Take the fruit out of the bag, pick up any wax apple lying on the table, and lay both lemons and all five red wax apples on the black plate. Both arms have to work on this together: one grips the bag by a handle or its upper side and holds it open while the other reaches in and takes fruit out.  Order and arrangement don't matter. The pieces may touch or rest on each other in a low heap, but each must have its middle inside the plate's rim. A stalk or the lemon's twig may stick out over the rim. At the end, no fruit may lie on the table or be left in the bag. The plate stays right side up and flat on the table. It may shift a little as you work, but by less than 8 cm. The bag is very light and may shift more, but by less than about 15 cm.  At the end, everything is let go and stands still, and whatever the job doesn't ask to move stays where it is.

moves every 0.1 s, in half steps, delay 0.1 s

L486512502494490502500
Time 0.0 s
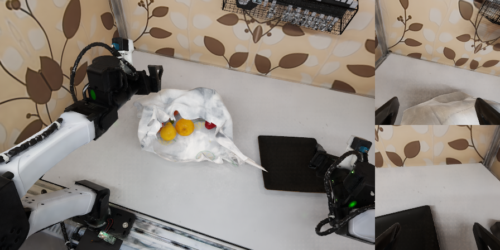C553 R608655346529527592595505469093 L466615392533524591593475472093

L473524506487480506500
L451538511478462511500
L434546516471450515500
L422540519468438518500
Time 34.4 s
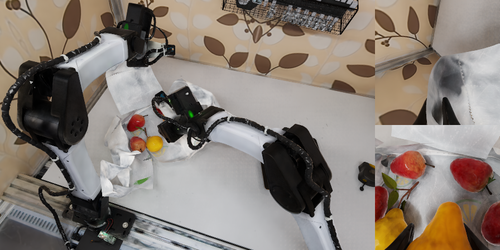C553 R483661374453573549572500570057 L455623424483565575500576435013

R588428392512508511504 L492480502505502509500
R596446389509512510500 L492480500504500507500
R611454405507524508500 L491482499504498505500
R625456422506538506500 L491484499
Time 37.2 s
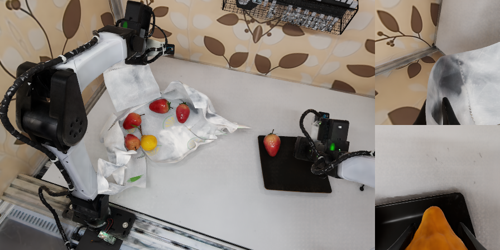C553 R596669359517574565597499476053 L454621425482563576496577436013

R502500508
R504502505
R504502505
R501500504
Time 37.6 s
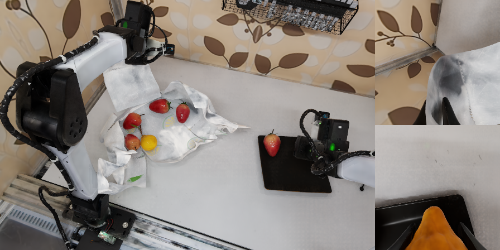C553 R597669360517574565597499476053 L454621425482563576496577436013

hold
hold
hold
hold
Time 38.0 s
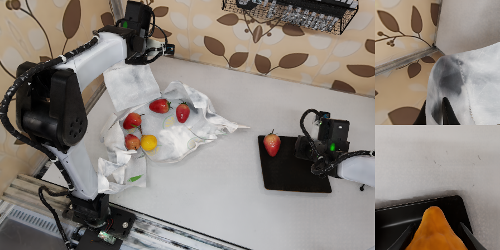C553 R597669360518573566597499475053 L454621425482563576496577436013

R499500496496500501514
R498500492494500500512
R497492482488500502507
R496482472484500501500
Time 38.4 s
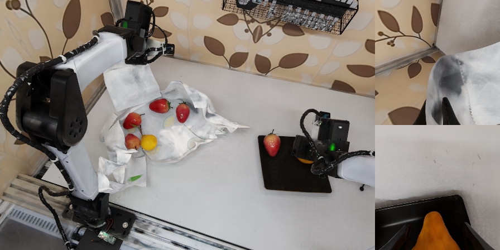C553 R597670359517574565597499475065 L454621425482562576496577436013

R493442471488500502500
R492402475492498500500
R466376485502488499500
R440376489508476500500
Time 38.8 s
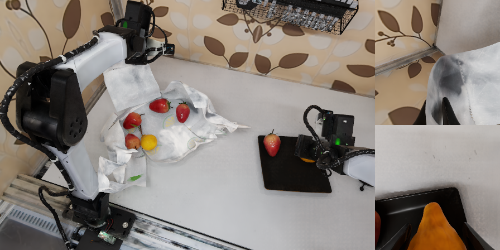C553 R596663357517577561597499475065 L454621425482562576496577436013

R391418479506456500500
R358454472504444499500
R341480465501436498500
R337494458499434498500
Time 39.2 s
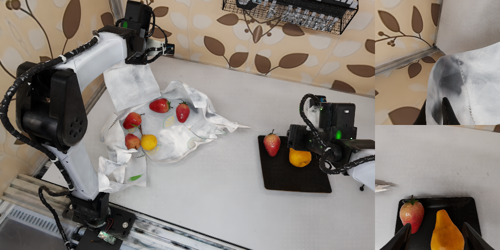C553 R580649356503572569600501495065 L454620425482562576496577436013

R341498452499434498500
R342494454501432498500
R342492454503430497500
R341490459506430498500
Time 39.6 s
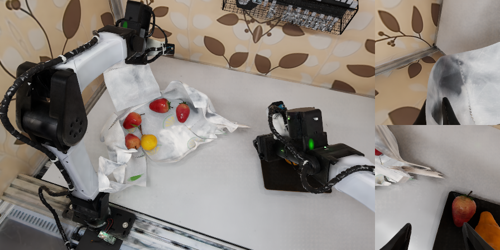C553 R553649351479572566596501529065 L454620425482562576496577436013

R340492467506430500500
R338494476508430500500
R336498491509432501500
R336500498509436501500
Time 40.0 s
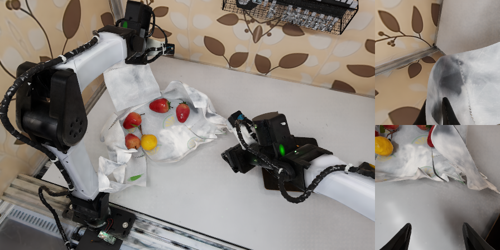C553 R528651345458573554580501560065 L454620425482562576496577436013

R345508512506446500500
R351512520504454499500
R367508530503468497500
R379506535501478498500
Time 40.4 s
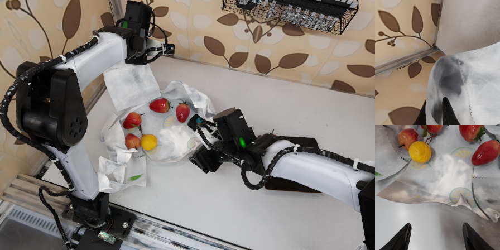C553 R504656348446573541562501579065 L454620425482562576496577436013

R396504530501484496500
R411506525498486494500
R430508517498490494500
R444508515498492494500
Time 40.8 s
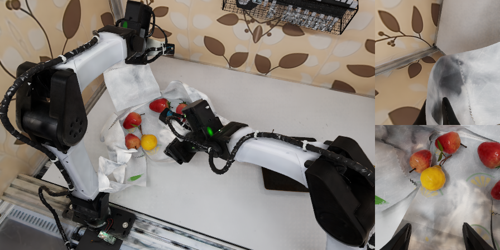C553 R486657354442572537555501584065 L454620425482562576496577436013

R459506508498494494500
R467502508498494494500
R482502501498496494500
R491502497498496494500
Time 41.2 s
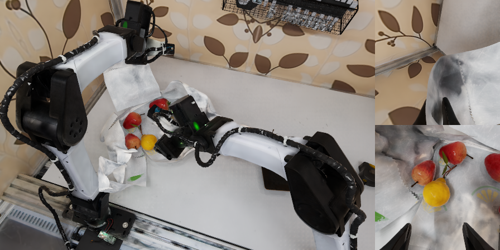C553 R479657358441572536553501585065 L454620425482562576496577436013

R498506492498496494500
R498504492498496494500
R496504493
R496502493
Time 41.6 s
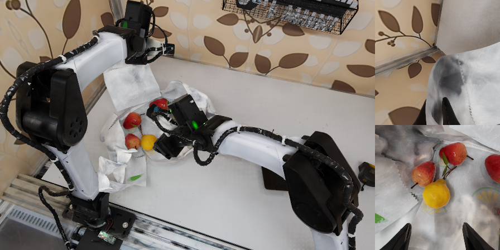C553 R479657358441573536553501585065 L454620425482562576496577436013

R496502493
R498502494
hold
hold
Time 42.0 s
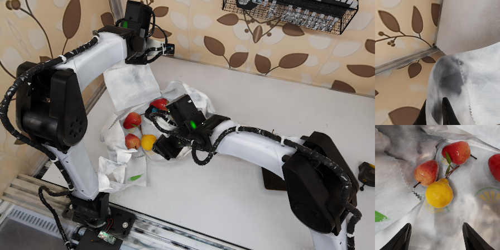C553 R478658357442574534552501586065 L454620425482562576496577436013

hold
hold
hold
R493508511502504501511
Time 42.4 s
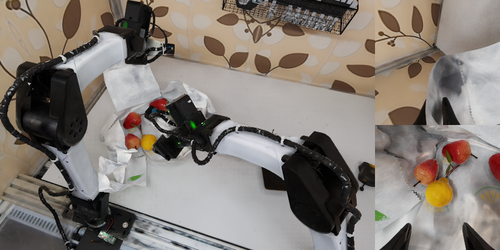C553 R478658357442574534551500586065 L454620425482562576496577436013

R485518519502508501511
R471532528501510502506
R462540533501512502500
R456542534501512502500
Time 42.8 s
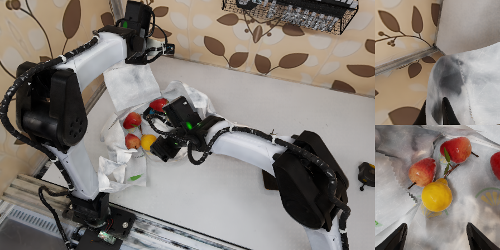C553 R476662359444575535553499585075 L454620425482562576496577436013

R456542534499512502500
R460534533499512504500
R463532530499512504500
R473524523499510504500
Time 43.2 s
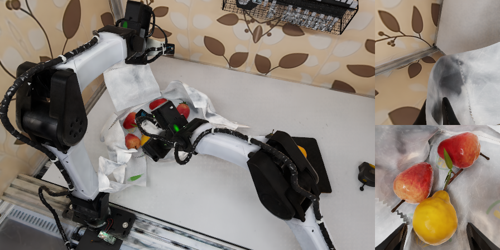C553 R469670364446576537556499583075 L454620425482562576496577436013

R476516518499508504500
R486506508499506504500
R491498505499504504500
R497498503
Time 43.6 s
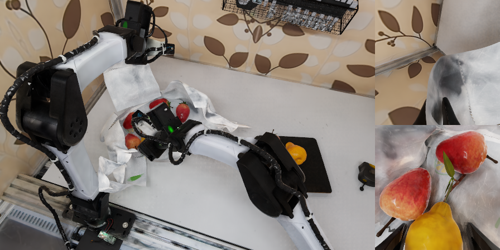C553 R466674366447575538557499582075 L454620425482562576496577436013

R497496503
R497496503
hold
hold
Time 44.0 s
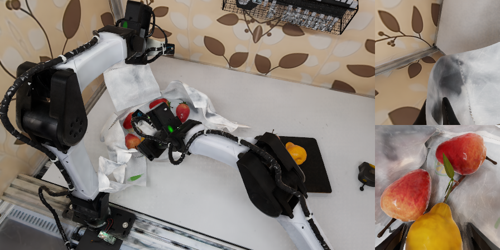C553 R465673366446575538557499582075 L454620425482562576496577436013

hold
hold
R498500501500502500494
R499500502500500500494
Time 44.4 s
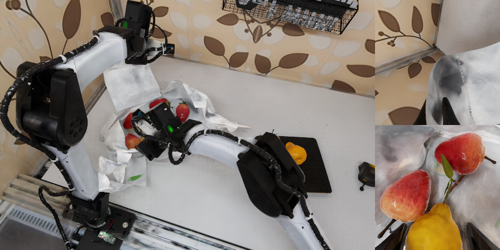C553 R465673366446575538558500581074 L454620425482562576496577436013

R498500501500500500488
R499502498500500500488
R501502498500500500488
R501502498500500500488
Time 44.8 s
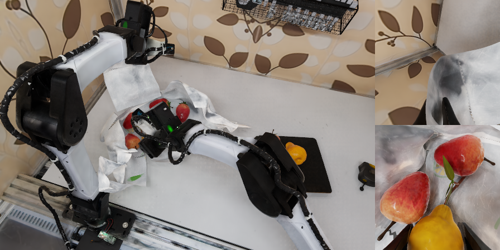C553 R465673367446575539559500581058 L454620425482562576496577436013

R501502498500500500488
R501502498500500500488
R502502499500500500488
R501502498500500500494
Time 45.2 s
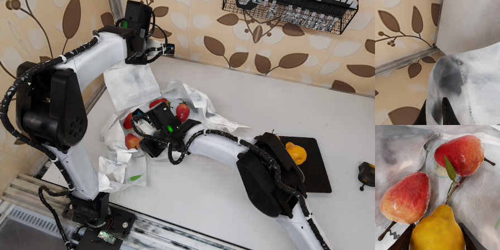C553 R465673367446575539559500581053 L454620425482562576496577436013

R504502499499500498494
R506490494502500501494
R512476490505500503504
R538472466
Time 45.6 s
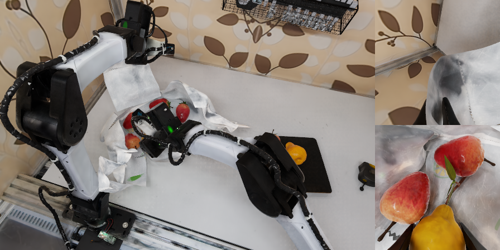C553 R465673367445574540559500581053 L454620425482562576496577436013

R562468443502500501500
R584466420497500497500
R591466416494498494500
R577438431494498494500 L498496501
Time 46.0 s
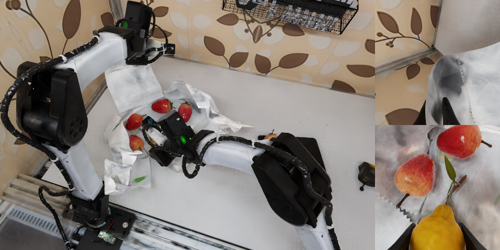C553 R475671358446574541559499580053 L455621425483563576498576435013

R568420442491496490500 L498496501
R572408461496496495500 L498494501
R580396476503494503500 L498496501
R619410485506500506500
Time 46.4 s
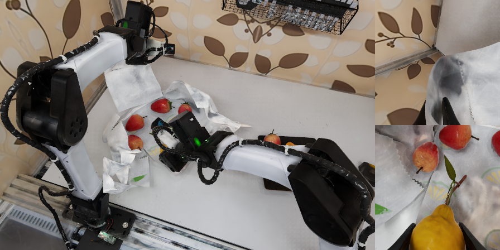C553 R485662349448576538559500581053 L454621425483563576496577436013

R647428497507508508500
R667452491503526503500
R667462487501540498500
R661466486499548498500
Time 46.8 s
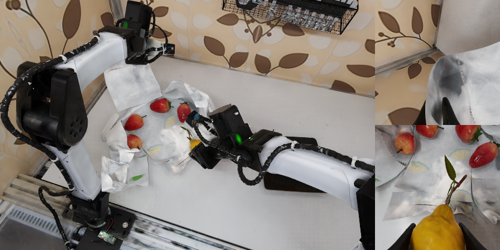C553 R509654348451575544568501574053 L454621425482562576496577436013

R662470490499554496500
R666478502495564497500
R666486510493570496500
R662492518491570499500
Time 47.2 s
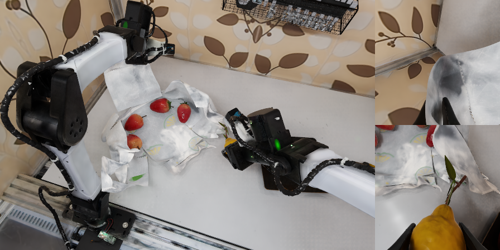C553 R534651347466576556585500552053 L454621425482562576496577436013

R663496521489570499500
R673500520489572497500
R691512515481578493500 L485498500501496504500
R703524507474584491500 L473496500502492508500
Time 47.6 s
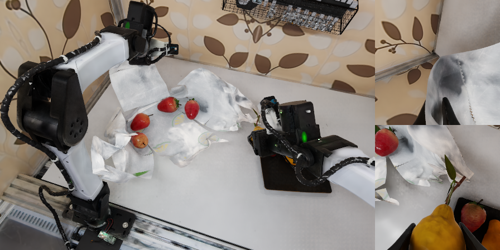C553 R553646355479572566596504526053 L459621425489564576497577436013

R715538497467590489500 L461496502502488512500
R719548490465592488500 L448496501501486518500
R732548486464598484500 L435496501501482523500
R733558483467600481500 L423498501499482530500
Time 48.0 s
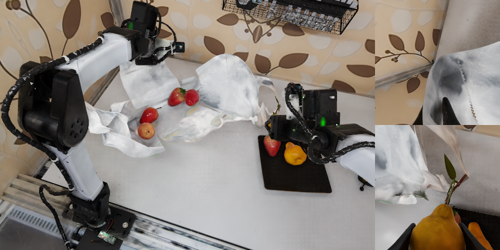C553 R566644363483571568599512511053 L465621425499563577502577437013

R735566481472602475500 L414502499498480534500
R718590469473594473500 L404504500498480540500
R709610459472588471500 L399506497494480544500
R700628443465584469500 L396510496493480546500
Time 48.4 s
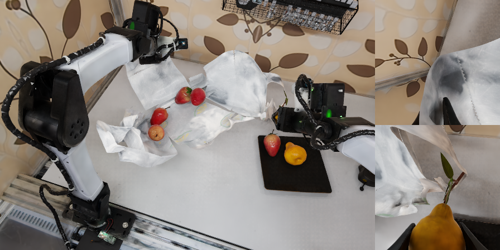C553 R572645370485569571598517504054 L469619425504561579507579439014

R696642430459584469500 L393514493492480549500
R689642415451582471500 L393514493490480549500
R684642404447582470500 L393516491490480549500
R683626402445580471500 L393516491490480549500
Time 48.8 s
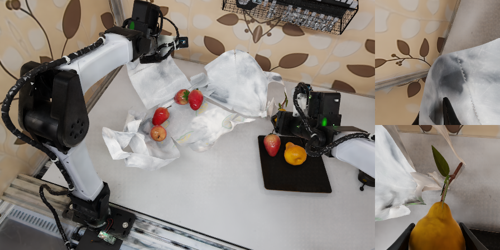C553 R574652372486567573598517503055 L469619426504560580508579440014

R682614405447580470500 L393516491490480549500
R680604405447580470500 L393516491490478549500
R678600406447580470500 L393516491490478549500
R678598406449580470500 L391516491490478549500
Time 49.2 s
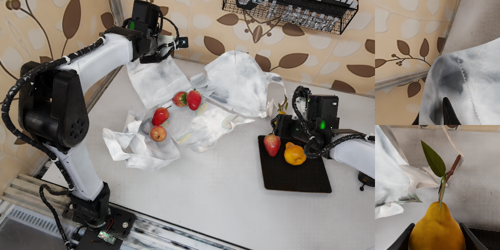C553 R574655372486568572598517502055 L469619426504560580508579439014

R676596407449580470500 L393516491490478549500
R676594407449578470500 L393516491490478549500
R675592409451578469500 L393516491490478549500
R673588410451578471500 L393516491490478549500
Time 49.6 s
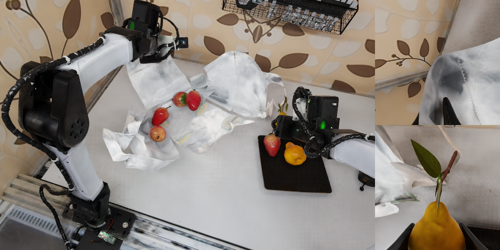C553 R575656371487569571599517501055 L469619426504560580507579439014

R669586411453576470500 L393516491489478547500
R666582414455576470500 L393516491489478547500
R661578418458574471500 L393516491489478547500
R658574421458572473500 L393516491491478547500
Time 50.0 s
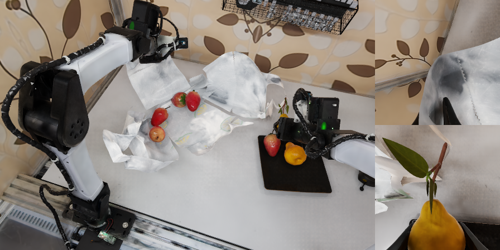C553 R577658370490571569599515498055 L469619426504561579506579439014

R654572422460570472500 L395514490491478547500
R648568424463568474500 L397514492491476545500
R637558429466564477500 L401516490491478545500
R617546439471556480500 L413514489491480538500
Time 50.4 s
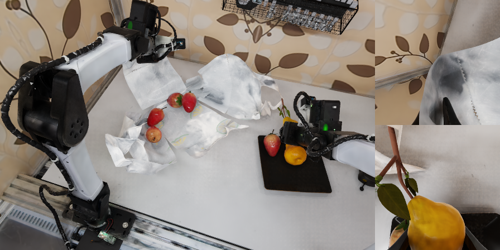C553 R583662367499576565599511489052 L466619426500561579504579439014

R605540445474550483500 L419512489492482536500
R601538446476548484500 L420512491492482536500
R567526459481532487504 L442512488491488526500
R502504487494504494500 L502512487494502506500
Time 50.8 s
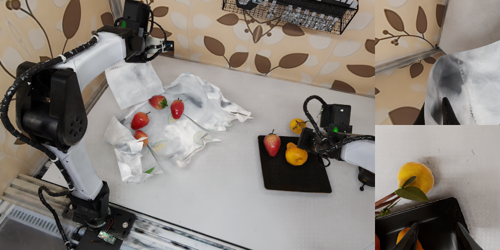C553 R600667360521581554592502462046 L451619426480560577498578438013

R468502499496488499504 L537510491496510495500
R500500500500500500504 L540508494497512490500
R500500500500500500504 L530508495497510489500
R502500499500500500504 L518508497497506490500
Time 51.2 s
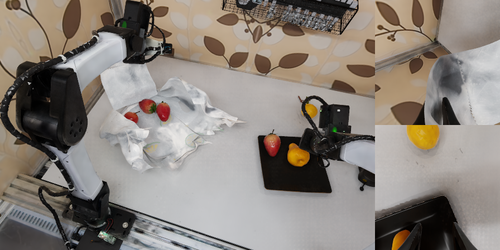C553 R601667360526581553591499458037 L452620425477560576495577437013

R498500501500498500504 L511506497498504492500
R498500501501498502504 L508504498500502494500
R499500502501498502504 L504500499
R499500502501496502504 L502496501
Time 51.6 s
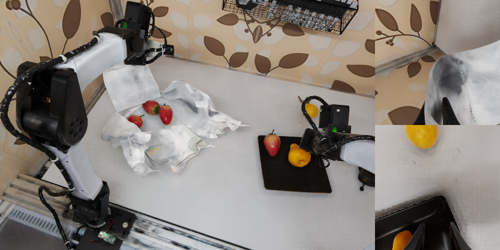C553 R601667359526581552590498457028 L453621425481563576495576436013

R499500502501496502504 L501492504
R499500502501496502504 L501492504
R497500503501496502504 L499492502
R497500503500496500504 L501492504
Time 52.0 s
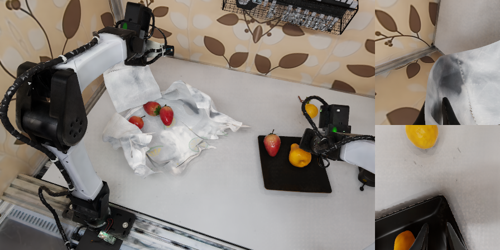C553 R601667360526581552590499457020 L453622425481563575495576435013

R497500503500498500504 L501492504
R498500501500498500504 L501492504
R500500500500498500504 L501492504
R500500500500498500504 L499492504
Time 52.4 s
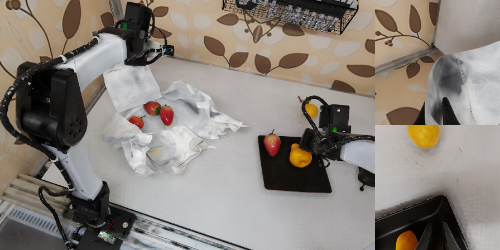C553 R601667360525581553591499458011 L453622424481563575496576435013

R500500500500498500504 L499492504
R500500500500500500504 L499492504
R500500500500500500504 L499492502
R502500499500502500504 L499494502
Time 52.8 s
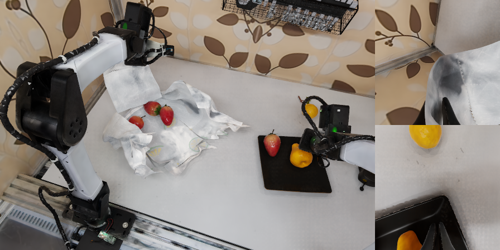C553 R601667360525581553591499459002 L453622424481563576496576435013

R500500500500502500504 L499494502
L499496502
hold
hold
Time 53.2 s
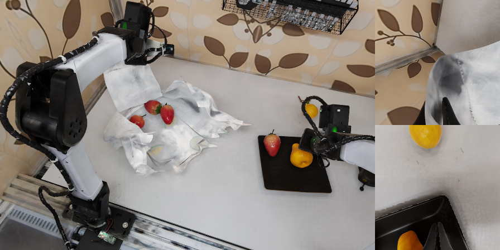C553 R601667360525581553591499459000 L454621425482562576496577436013

hold
hold
R502492493494500500540
R500482485488500502540
R500452508492492502540
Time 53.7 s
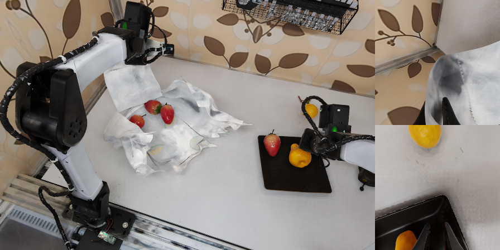C553 R601667359525582551591498459028 L454621425482562576497577437013

R499416538501484502540
R511412591515464500540
R522424627525448499521
R532462624521448500505
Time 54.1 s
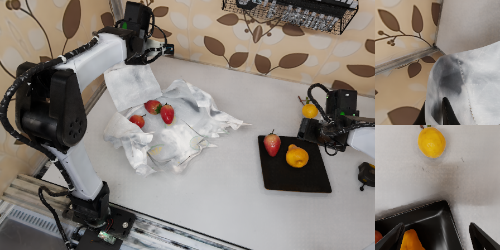C553 R602658365520584551594498466085 L454621425482562576497577437013

R529486610516452499500
R521480598518458499500
R517468591520464498500
R514460575520474498500
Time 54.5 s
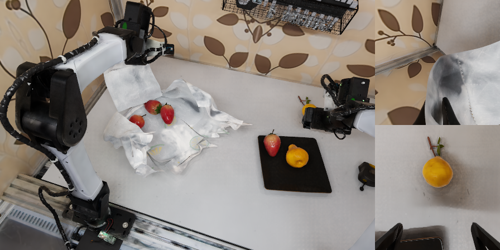C553 R609661378509583555599500484087 L454621425482562576497577437013

R517462562518484499500
R511468543516488497500
R506470534514492498500
R502470529514494498500
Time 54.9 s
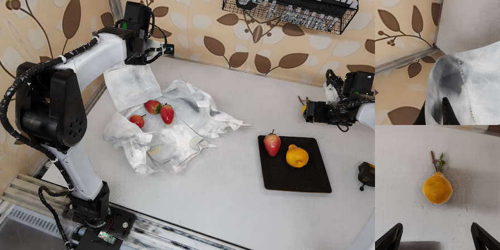C553 R611660384505582557600500490087 L454621425482562576496577437013

R502470529514494498500
R502468529514494498500
R502468529514494498500
R504472526514496498500
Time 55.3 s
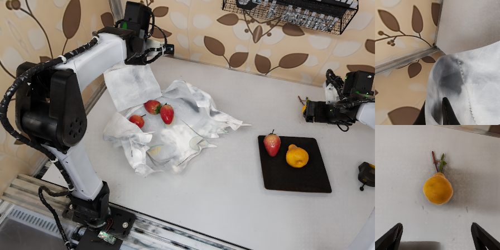C553 R611659385505581558600500492087 L454621425482562576496577437013

R504480520510498499500
R503488511508500500500
R502492508
R501496504
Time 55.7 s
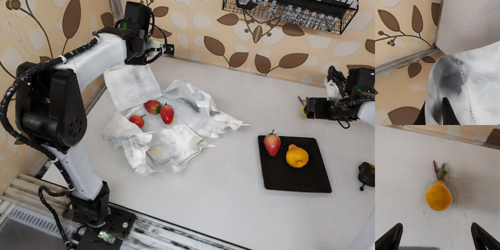C553 R611657387504579562600500493087 L454621425482562576496577437013

hold
hold
hold
R499502496
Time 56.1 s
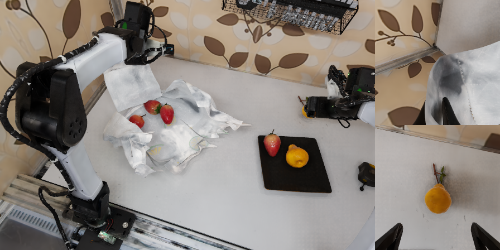C553 R611656388504578563600500493087 L454621425482562576496577437013

R499504496
R499504496
R499504496
R499504496
R499504496
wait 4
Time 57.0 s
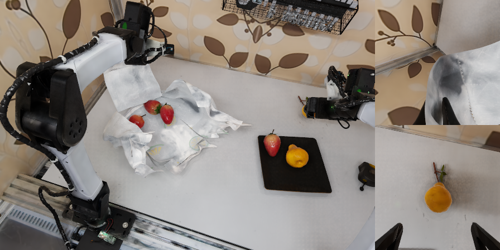C553 R611657388504578562600500493087 L454621425482562576496577437013

hold
R504510507498504501500
R507522515496508499500
R508542527492512500500
R512556538489516499500
R510562545489516499500
R503560545489514499500
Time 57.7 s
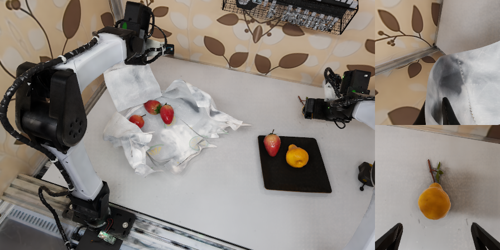C553 R613663391507580559599500488087 L454621425482562576496577437013

R502554541490512501500
R503550537490510501500
R501538529492508500500
R499530523494506500500
